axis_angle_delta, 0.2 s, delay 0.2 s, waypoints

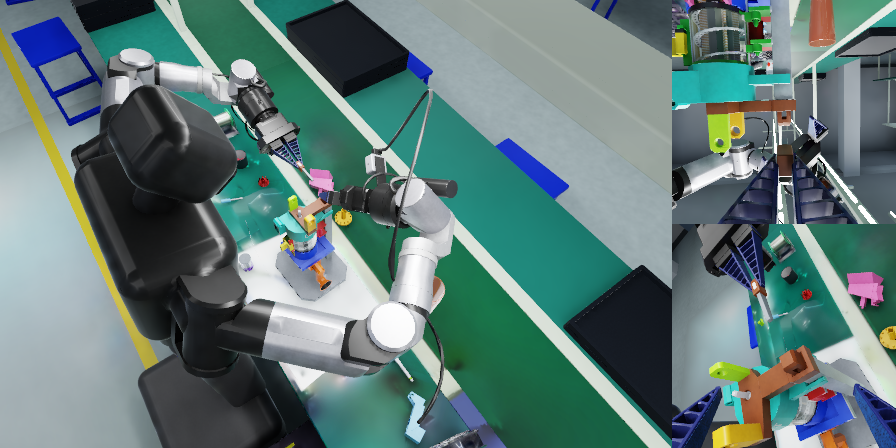R 376 -21 364, -16 82 -55, 80 -22 -56, 102. L 356 144 338, 6 -94 -34, 100 6 2, 12. Camera 26 -536 1228, 29 45 -84, 83 -55 0

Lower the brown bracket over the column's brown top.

right position: 0.0 0.0 0.0; rotation: -0.92 0.36 0.16 0.5; gripper: 10.3
left position: 0.0 -1.0 -1.2; rotation: 0.06 0.95 0.30 0.4; gripper: 0.0
